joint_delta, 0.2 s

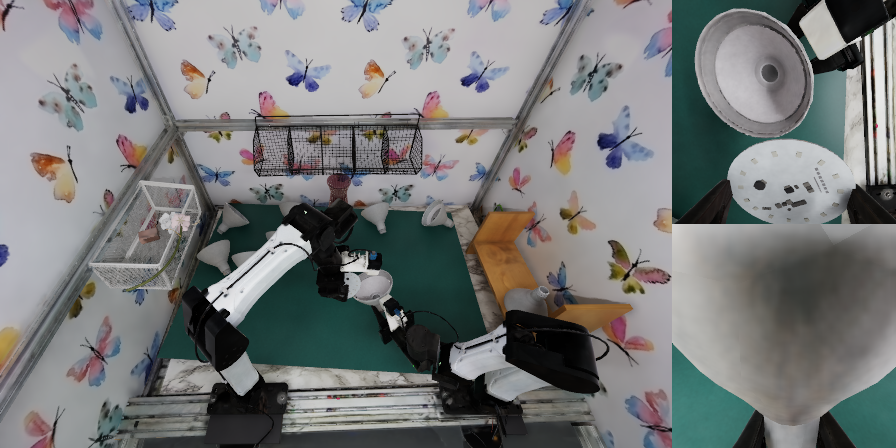R joints 69 86 10 61 39 -2, 216 -49 123, 86 47 -19, 50 -85 16, 33. L joints -41 94 100 -85 18 51, 211 57 255, -4 -35 -93, -100 8 1, 78. Camera -149 81 885, 66 0 -75, 0 -100 1

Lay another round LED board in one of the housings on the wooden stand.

R538533503598471452467 L501486513481525542493
